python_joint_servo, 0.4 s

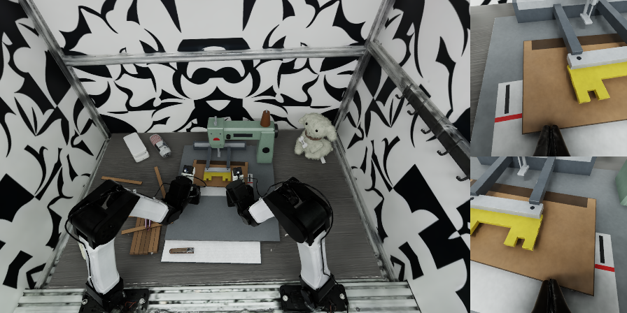R joints 37 113 46 27 22 19, 397 -79 27, 80 14 -58, 16 -99 -1, 0. L joints -31 113 45 33 -17 -12, 413 100 27, 80 -17 -57, -21 -98 0, 0. Camera -132 -77 875, 64 0 -77, -2 -100 -2
right.servo_j([0.650, 1.968, 0.796, 0.478, 0.389, 0.329])
right.gripper.move(0.000)
left.servo_j([-0.546, 1.966, 0.784, 0.572, -0.296, -0.215])
left.gripper.move(0.000)

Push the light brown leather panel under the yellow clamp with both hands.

right.servo_j([0.640, 1.985, 0.802, 0.493, 0.410, 0.325])
left.servo_j([-0.541, 1.966, 0.783, 0.561, -0.277, -0.211])
left.gripper.move(0.001)
